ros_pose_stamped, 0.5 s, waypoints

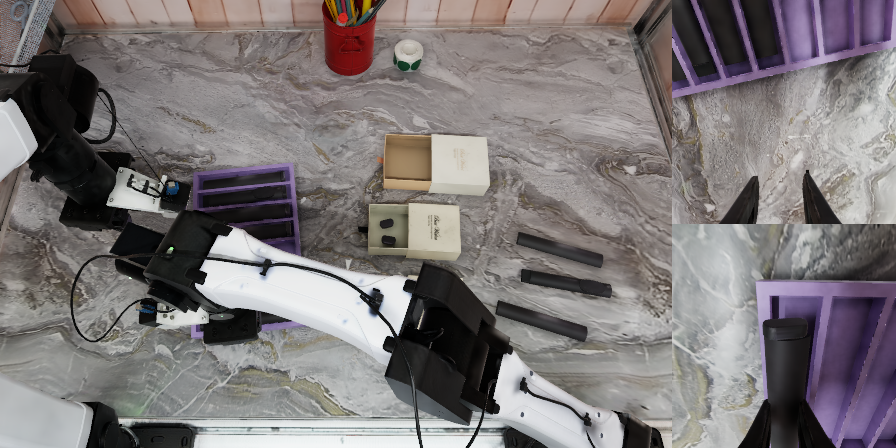R 176 145 35, -2 -2 -100, 99 11 -2, 20. L 303 305 97, -1 -7 -100, -99 10 1, 32. Camera 29 8 693, 40 1 -92, 0 -100 -1
right_pose: {position: {x: 0.1763, y: 0.1452, z: 0.0353}, orientation: {x: 0.666, y: 0.746, z: -0.014, w: 0.003}}
right_gripper: {position: 0.0201}
left_pose: {position: {x: 0.3033, y: 0.3046, z: 0.0975}, orientation: {x: 0.670, y: -0.741, z: 0.021, w: 0.027}}
left_gripper: {position: 0.0325}

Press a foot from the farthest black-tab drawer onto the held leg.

right_pose: {position: {x: 0.1816, y: 0.1482, z: 0.0282}, orientation: {x: 0.670, y: 0.742, z: -0.005, w: -0.001}}
right_gripper: {position: 0.0000}
